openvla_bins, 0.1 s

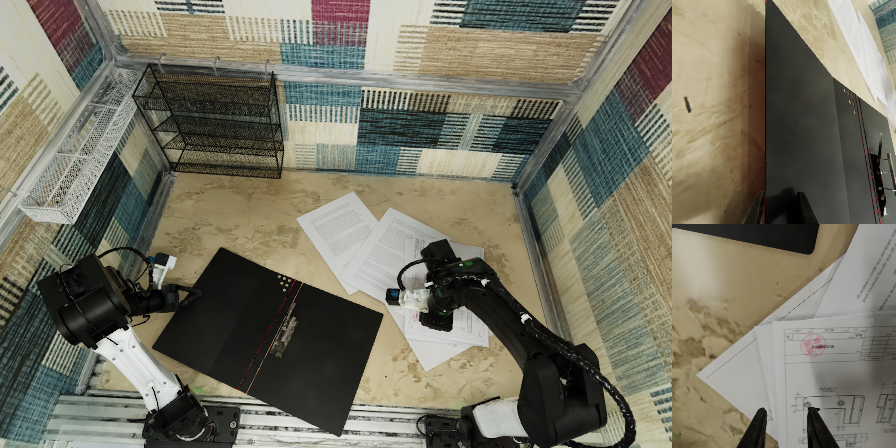R 215 221 913, -11 52 85, 21 -82 53, 24. L -369 181 1008, 75 -6 65, 64 -17 -75, 18. Camera 967, 3 -57 -82

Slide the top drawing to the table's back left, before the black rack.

128 128 128 128 128 128 64 128 128 128 128 128 128 37
